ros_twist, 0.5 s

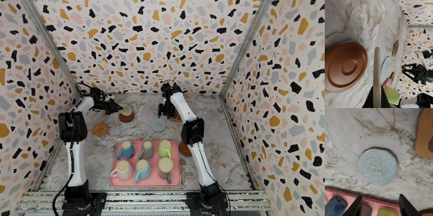R 457 -88 98, 0 24 -97, -1 -97 -24, 55. L 523 202 98, 21 -82 -53, 14 -51 85, 7. Camera -137 -56 886, 65 -2 -76, -1 -100 2

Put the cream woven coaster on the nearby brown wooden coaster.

right_twist: {linear: {x: 0.000, y: 0.000, z: 0.000}, angular: {x: 0.00, y: 0.00, z: 0.00}}
right_gripper: {position: 0.056}
left_twist: {linear: {x: -0.011, y: -0.001, z: -0.087}, angular: {x: -0.01, y: 0.06, z: 0.00}}
left_gripper: {position: 0.000}
